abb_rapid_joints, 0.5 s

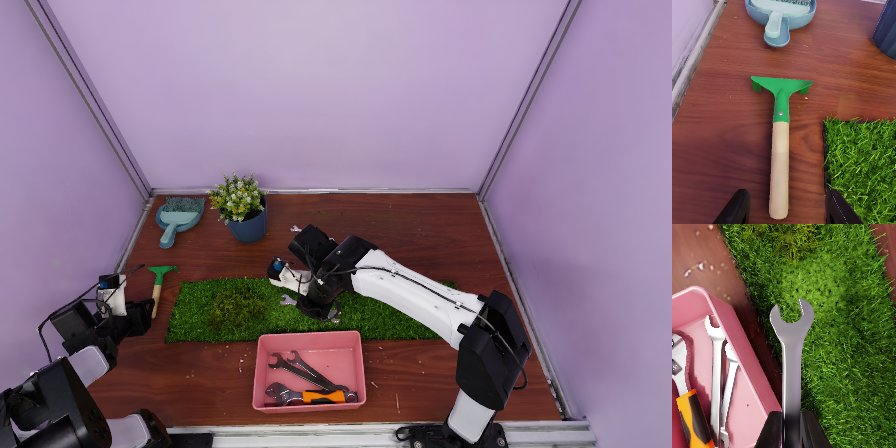R joints 47 99 85 -57 -8 -18, 250 0 157, 12 31 -94, 92 -40 -1, 11. L joints 36 76 21 15 31 16, 304 419 78, 84 -3 -54, 3 -99 10, 46. Camera -108 -41 859, 64 -3 -76, -3 -100 1
T_ROB_R: MoveAbsJ [47.1,99.2,85.5,-56.6,-7.5,-17.6], vmax, fine, tool0;
T_ROB_R: g_MoveTo 10.5;
T_ROB_L: MoveAbsJ [35.9,75.9,21.4,14.7,30.7,16.2], vmax, fine, tool0;
T_ROB_L: g_MoveTo 46.1;

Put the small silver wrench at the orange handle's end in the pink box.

T_ROB_R: MoveAbsJ [56.3,87.3,72.7,-49.8,-4.3,-8.1], vmax, fine, tool0;
T_ROB_R: g_MoveTo 0.0;
